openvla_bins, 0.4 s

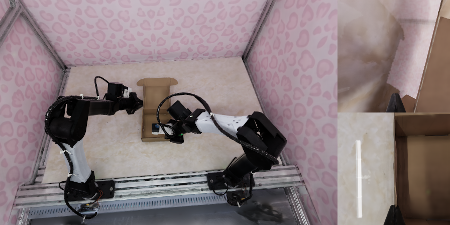R -8 118 861, -50 43 75, -3 -88 48, 1. L -132 -49 971, 73 -5 68, 49 -66 -57, 0. Camera 857, 0 -50 -86

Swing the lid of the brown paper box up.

128 128 128 128 128 128 0 129 126 99 129 145 155 0
